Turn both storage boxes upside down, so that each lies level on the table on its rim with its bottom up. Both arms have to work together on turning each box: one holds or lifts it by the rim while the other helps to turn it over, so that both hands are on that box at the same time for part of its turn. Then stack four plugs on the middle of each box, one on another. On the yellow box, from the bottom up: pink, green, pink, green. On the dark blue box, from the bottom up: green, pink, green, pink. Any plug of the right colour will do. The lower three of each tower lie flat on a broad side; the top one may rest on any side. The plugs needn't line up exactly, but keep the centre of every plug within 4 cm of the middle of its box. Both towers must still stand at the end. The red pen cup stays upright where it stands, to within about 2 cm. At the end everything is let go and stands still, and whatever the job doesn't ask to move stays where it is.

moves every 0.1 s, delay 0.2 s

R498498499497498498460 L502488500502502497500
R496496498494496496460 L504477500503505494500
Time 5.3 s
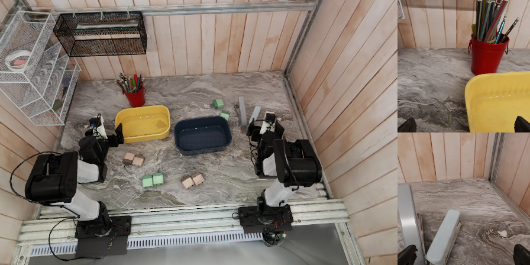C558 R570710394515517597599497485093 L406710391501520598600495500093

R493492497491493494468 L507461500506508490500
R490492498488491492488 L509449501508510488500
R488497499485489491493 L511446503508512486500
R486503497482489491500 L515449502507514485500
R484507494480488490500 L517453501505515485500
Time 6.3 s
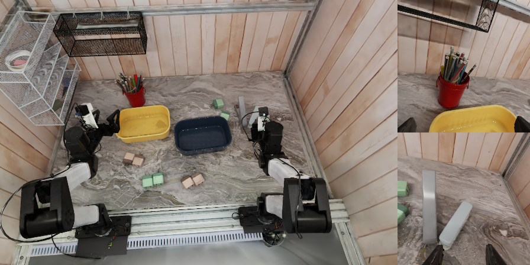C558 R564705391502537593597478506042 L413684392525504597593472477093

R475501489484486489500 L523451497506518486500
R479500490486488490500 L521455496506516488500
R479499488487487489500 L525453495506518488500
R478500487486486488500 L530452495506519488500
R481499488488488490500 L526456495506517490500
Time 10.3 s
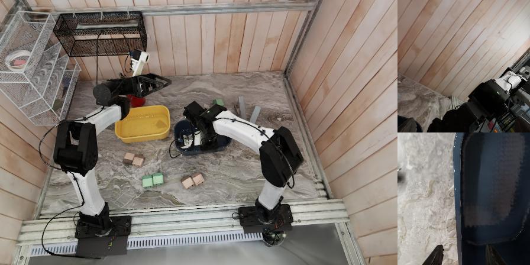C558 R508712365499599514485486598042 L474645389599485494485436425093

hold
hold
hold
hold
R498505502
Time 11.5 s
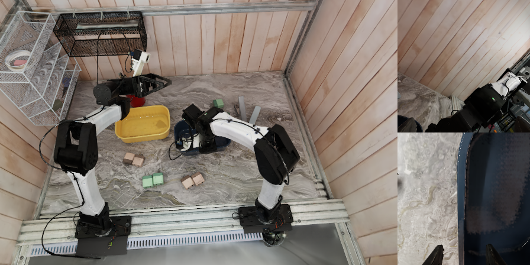C558 R507718366500599513483488598042 L474646389599485494486435425093

R501516502
R502517502
R503516501
R504515501
R504514501
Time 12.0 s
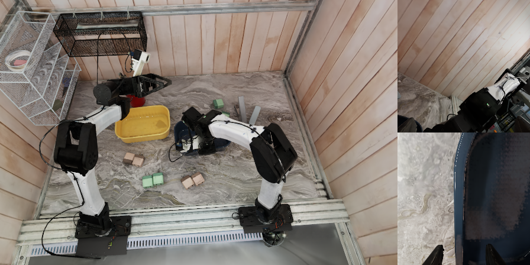C558 R506722366499599513483487598042 L474646389599485494486435425093

R504512500
R504510500
R504509499
R505508499
R505508499
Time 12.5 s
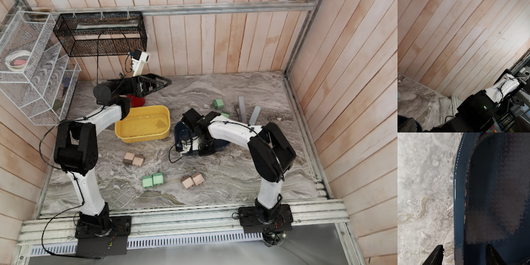C558 R506724367499599513482487598042 L474646389599485494486435425093

R505508499
R504507499
R503505499
R502502501
hold
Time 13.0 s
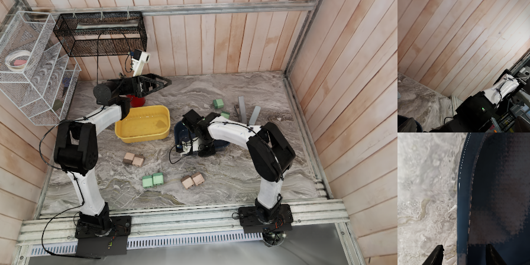C558 R506726366499599513482487598042 L474646389599485494486435425093

hold
hold
hold
hold
R500500500499500499460
R500500500500500499460
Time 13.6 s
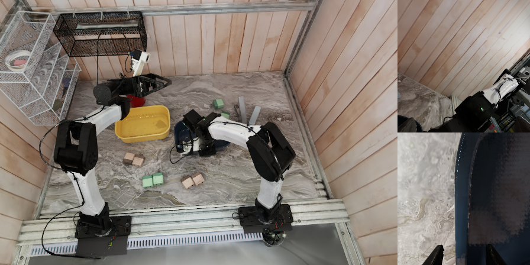C558 R506726366499599513483487598042 L474646389599485494486435425093

R500499500500500500480
R499498500500500500495
R500498500500501500495
hold
hold
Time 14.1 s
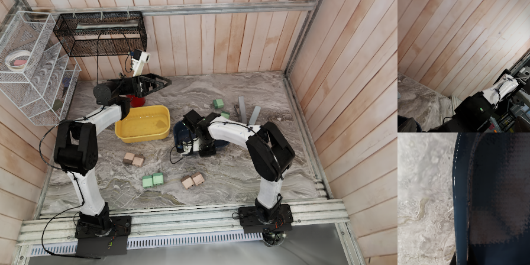C558 R507726366500599512483488598005 L474646389599485494486435425093

hold
R500486500
R500475501
R501461503507500501496
R501452504513501503496
R504453503515501503496
R506449506521501503496
R508448509525501503496
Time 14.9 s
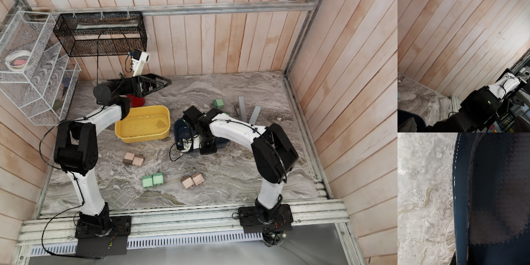C558 R507718366500599514483486598005 L474646389599485494486435425093

R512448512529502503496
R516449514531503504496
R518451517532503504496
R517451521533503504496
R511461519527502503496
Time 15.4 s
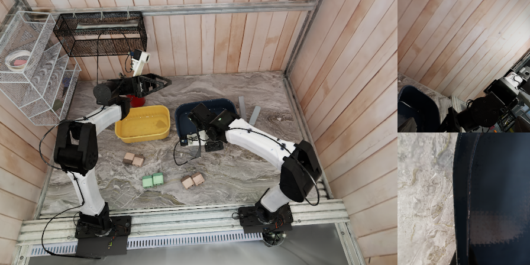C558 R512701367495592539484461591005 L474646389599485494486435425093

R510459521526502503496
R510455522527501503496 L500500500
R511456520525501503496
R513450521526502504496 L503503499
R514446522526503504496 L505506499
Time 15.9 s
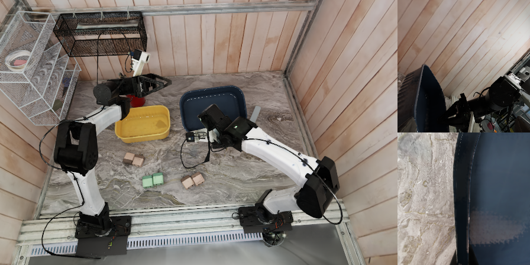C558 R517689370492579560486439578005 L474646389599485494486435425093

R515447522525503504496 L506509499
R511457518521503504496 L505509499
R508462515518503504496 L507514500
R506465514517503504496 L510518500497500501500
R505470512514503503496 L512521499497500501500
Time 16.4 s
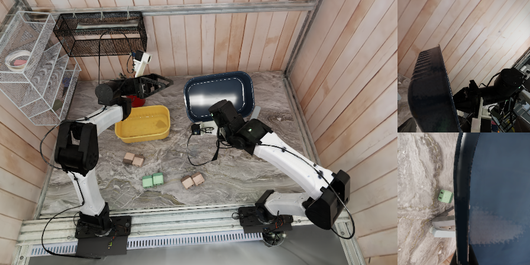C558 R521677375489566574487425565005 L476646389599485493485437424093

R504473510513503504496 L512521499
R503476509512503504496 L509519500
R503476509511503505496 L507516501
R503477508511503505496 L506516501
R503477508511503505496 L506516501
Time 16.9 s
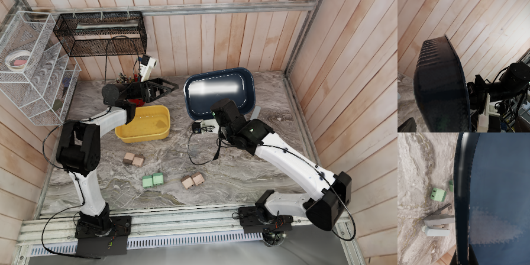C558 R521675376490563577486423562005 L480651388599485493485436424093

R502479507510503505496 L506517500497500501500
R501486506507502504496 L505516500497500501500
R499494505504501502496 L505517501497500501500
R499499503 L505517501496500501500
R499501501 L504515501496500501500
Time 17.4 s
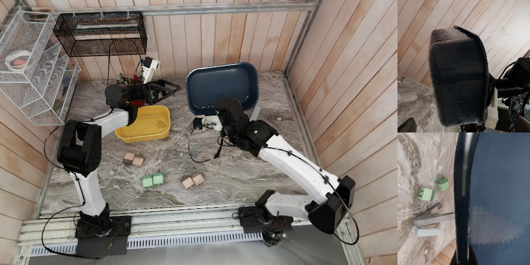C558 R522669378489556582491417555005 L482653388599484493485437423093

L502514501496500501500
L501512501497500502500
L501512501497500502500
L501510500497500501500
L500506500
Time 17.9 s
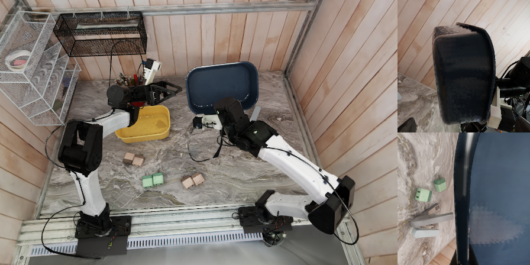C558 R522669378489555583491416554005 L482655388599484494485437424093

L500503500
hold
L500498498
L500498498
L500498498
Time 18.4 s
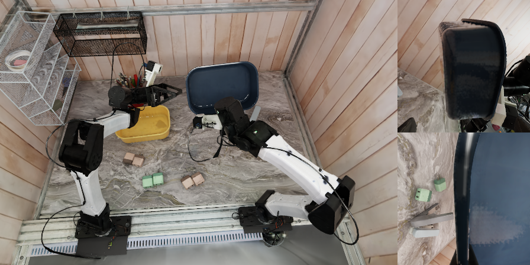C558 R522669378489555583491416554005 L483657389599485494486434426093

L500498499
hold
hold
L505498496
L510497493502501499500
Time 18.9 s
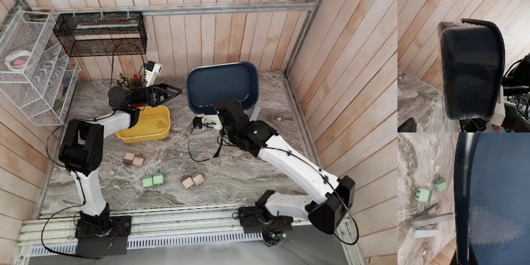C558 R522669378489555583491416554005 L483657388599485494486435426093

L518496491
L521493492503500499500
L516492495
L511490498503498499500
L509488499503498499500
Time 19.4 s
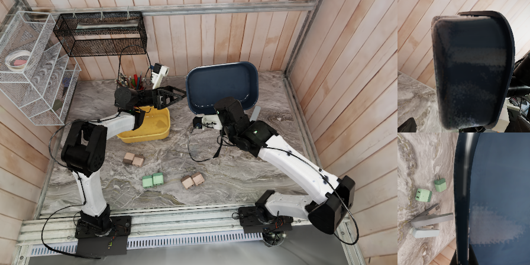C558 R522669378489555583491416554005 L489658386598484492483434426093

L509485498504498499500
L509484497504499499500
L507482497505499499500
L506480498505499499500
L506480498506499498500
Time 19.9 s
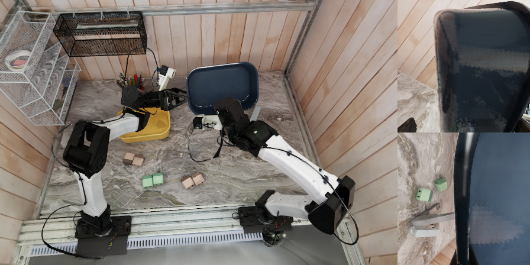C558 R522669378489555583491417554005 L494660386599485493484433428093

R498499500 L507480497505499498500
R498499500 L505481497505499498500
R499499500 L503482497505499499500
L500481498506499499500
L499481498506500498500
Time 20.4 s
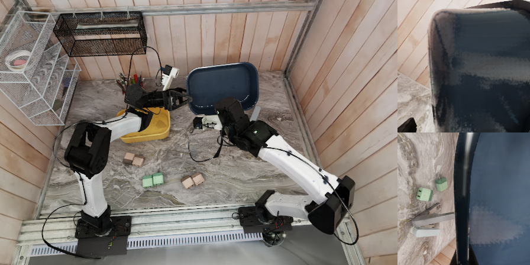C558 R522669378489555583491417555005 L497659386599485493485432428093

L499481498505500498500
L499481497505500498500
L499485497504500499500
L499489497503500499500
L499493498
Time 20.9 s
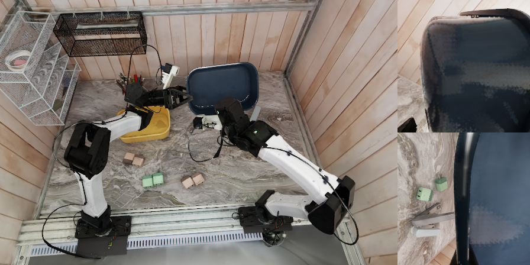C558 R522669378489555583491417555005 L497657386599484494485434426093

L500498499
hold
hold
L500501500500500500460
L500501500500500500460
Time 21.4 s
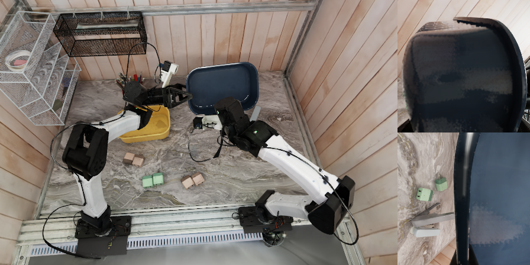C558 R522669378489555583491417555005 L497654385598484493484436425093

L500501499501501500460
L500501497501502501460
L500501497501502501460
L500501497
L500501498
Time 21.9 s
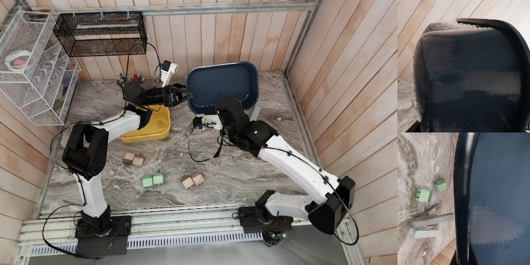C558 R522669378488555583491416554005 L497654386599484495485436425075

R500502502503501500496 L500501498505501501490
R500503504507501501496 L500501498508501501490
R500505508514501501496 L500501498516501502490
R500504512521501501496 L500499498522501502490
R500501514525501501496 L499497498526501502490
R499498516526501501496 L498495497527501501490
R498495517527500501496 L498493497528501501490
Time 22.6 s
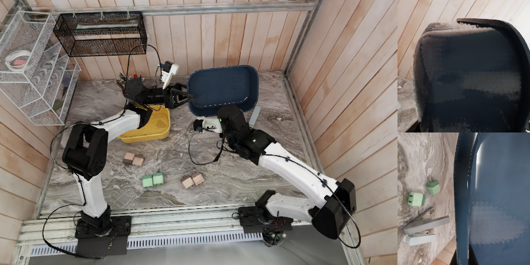C558 R522672380487543589494410543005 L497656386599488492487445417075

R498492517528500501496 L497492497529500501490
R496490517529499501496 L497491497530500501490
R496488517529499501496 L497491496530500501490
R497486517529499501540 L498491496530500501490
R498485516529499500540 L499492494530501501490
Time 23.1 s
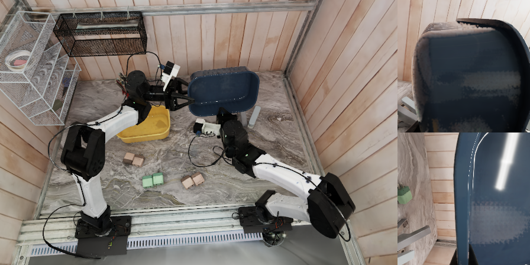C558 R521676386487514598499401514005 L497658387599495489488472405075

R499484509525499501532 L499493497527501501490
R499477501522498503507 L498496503523499501490
R501477485510498503500 L496503517522499502490
R502485475499498502500 L495509528523499503490
R504493465489498504500 L497521535525499504490
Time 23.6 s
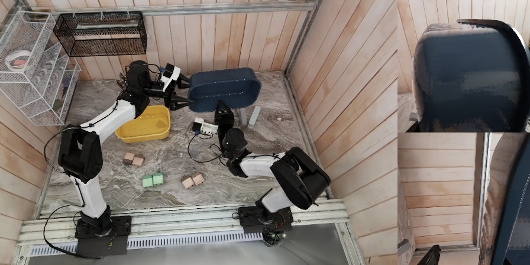C558 R521677391488490599499401490049 L497655386599502486486505401075

R504502461482498506500 L496540538523499505490
R507511463477498509500 L498559532521498507490
R509515467474499511500 L500564525521499507490
R513505475473499513500 L504562514523499507490
R516494479474499516500 L508558508526499506490
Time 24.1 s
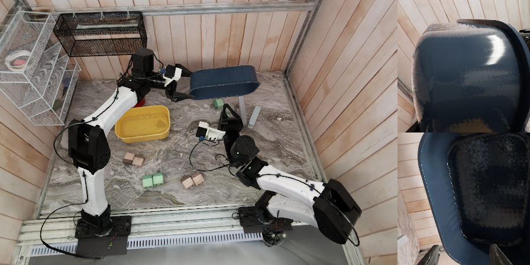C558 R523666376484493598513401495049 L498659395599510487484539409075

R517491486476499514500 L512555500527499505490
R516495490478498512500 L516558493525500505490
R511505494481498507500 L515547493519500504490
R503513496485497503500 L516536491521499503490
R498515496489496501500 L516530490523499502490
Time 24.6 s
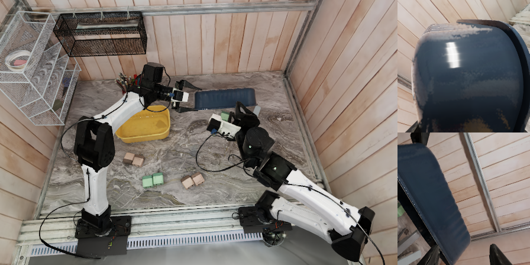C558 R531654369483509598536408514049 L501679395597521490479562425075

R498510497492497501500 L514529489521498502490
R499503498495498501500 L517524485521499501490
R499499498497498501500 L518517483523499500490
R499498499 L518512484523499499490
R499499499 L519512482524498499490
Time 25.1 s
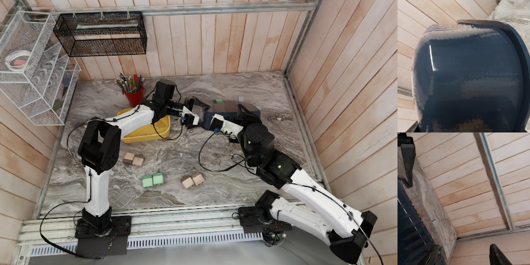C558 R531658369482518597536410524049 L509695388596529493473575440075

R499498499 L521513481524498499490
R499498499 L519513483523498499490
L520513483524498499490
L520513483525497499490
L516510487523496499490
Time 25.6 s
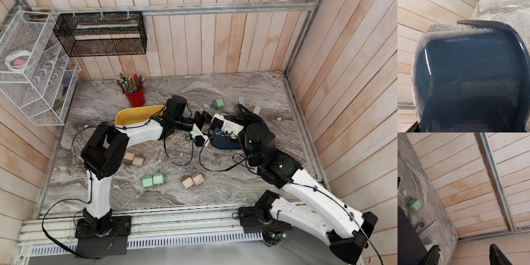C558 R531657368480520596536410526049 L518705377594533497469587461075

L517512486523497499490
L516512489522497499490
L513511493519496499490
L509517497513496499490
L505521502508496499490
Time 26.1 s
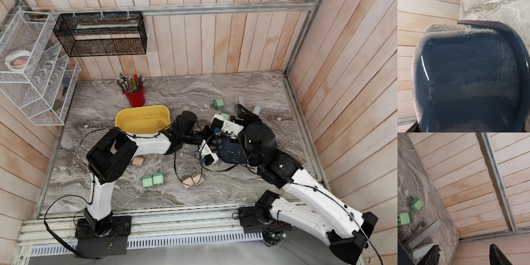C558 R531658368480520596536410527049 L526711368594535504466593485075

L503525504504496499490
L501528503502496500490
L501527501501497501490
L500523501
L500520502
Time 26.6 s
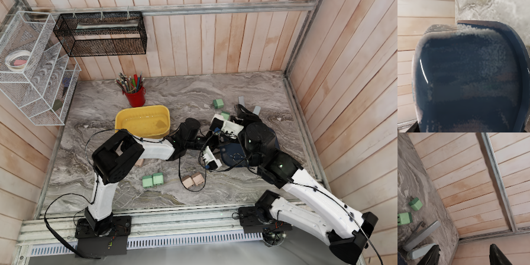C558 R531658368480520596536410527049 L529716366594534508467594495075

L499520503
L499522502499497500490
L498522502498497501490
L498520501498498501490
L497516501498498501490
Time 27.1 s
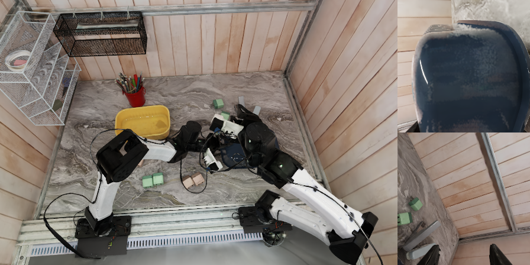C558 R531658368480520596536410527049 L530719366594533509467594496075

L498514502498498500490
L497514501498498500490
L497514501498498501490
L497513501497498501490
L498508502498498501490
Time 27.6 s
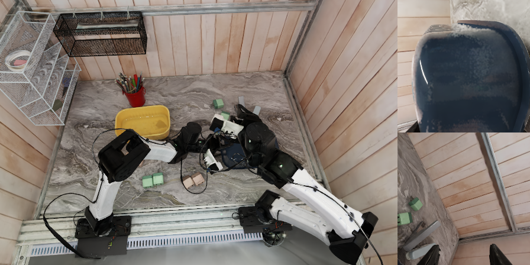C558 R531658368480520596536410527049 L530720366594533509467594497075

L499502502
hold
hold
hold
hold
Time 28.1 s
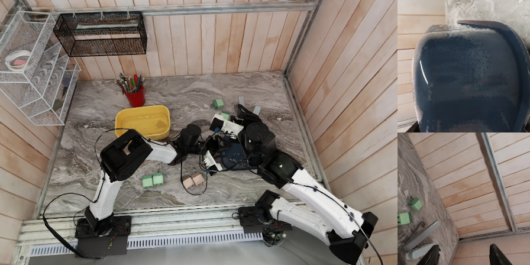C558 R531658368480520596536410527049 L530723367593534510466594494074

hold
R499499501500500504540 L500500500500500500519
R499498501500499508540 L500500500500500500519
R499497502500497516524 L499500500500500501517
R497497503499494522500 L497502499499500503500
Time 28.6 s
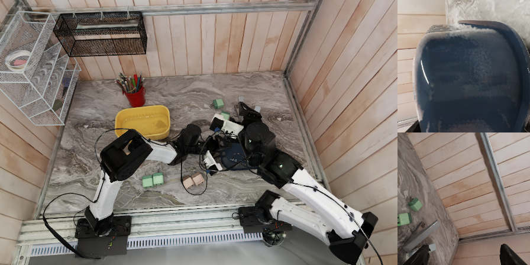C558 R531657368480520596537411526079 L530723367594534510467594495083

R495498504499492527500 L491503499498500510500
R490502504498490528500 L486504498498500516500
R487505504498488528500 L478500497499500518500
R486508505497486528500 L472494497500500517500
R486508506496486528500 L470491499497498514500
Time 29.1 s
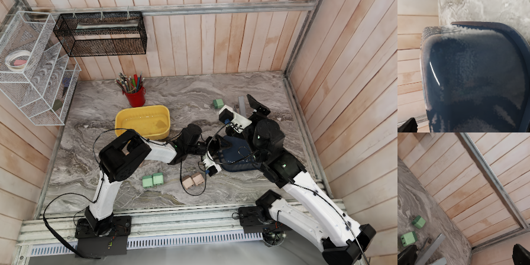C558 R533653371473512595559424527092 L528725366591541509460591493092

R486506506496485528500 L467491501495494513500
R483505506496484528500 L467494502490489514500
R483507507495483528500 L468495502487484515500
R483508508495482528500 L466495503484480515460
R485507509495482528500 L462496505483478516460
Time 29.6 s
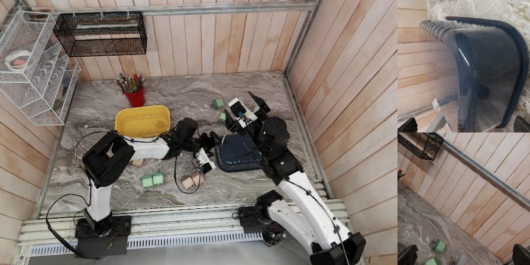C558 R531653375459503591577448537092 L519720366584553513449585487092

R485505509495481527500 L457496507482477516468
R485504508495481527500 L453495509482476515489
R485503508494480526500 L450494510483475515494
R485503507494479525500 L449491510484475514500
R486504508493479524500 L447490509485476513500
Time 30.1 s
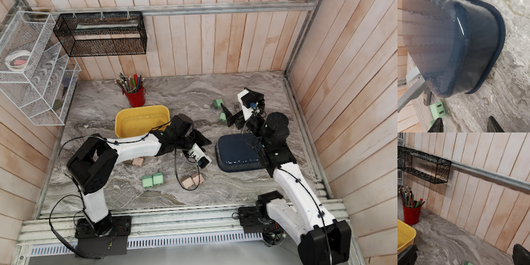C558 R528654381445493583582477553092 L507717368571567522444572458042

R487503506493479523500 L446491508485476513500
R489503501495483517500 L458494504488483511500
R490503502495483516500 L458494503488483510500
R490504503494482515500 L456494503488483511500
R492507504493485513500 L460493502490485509500
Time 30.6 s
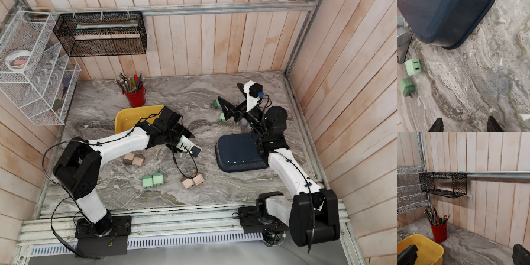C558 R525654387432484571572503569092 L490715372555579528452557434042

R492506505492484512500 L457491503490484509500
R492499505493482513500 L455491502489483510500
R493498505494485511500 L460492501490485509500
R493499507492483510500 L457491502490483509500
R492498505491481510500 L454493500490482510500
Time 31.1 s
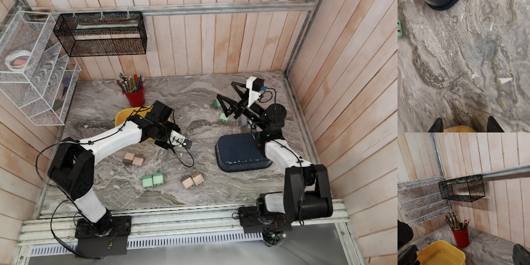C558 R522656391423478560556520580092 L477714375542586528462545419042

R494499505492484508500 L460493499491485509500
R493504506489483508500 L458492500491484510500
R492504507487480507500 L455492500490482511500
R494504506489484505500 L463493498491485509500
R494507507486483504500 L460497497490483510500
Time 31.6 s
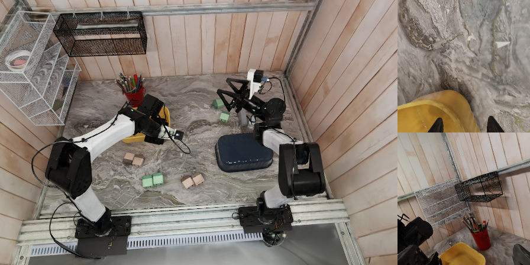C558 R520655395415474546537533587092 L463713378528592528477535409042

R493507504485483503500 L461501495488483511500
R494506506486485502500 L466501495489486510500
R496510506484486500500 L467503495489485511500
R496511505483487499500 L470506493488486511500
R496511506483488499500 L471506492488486510500
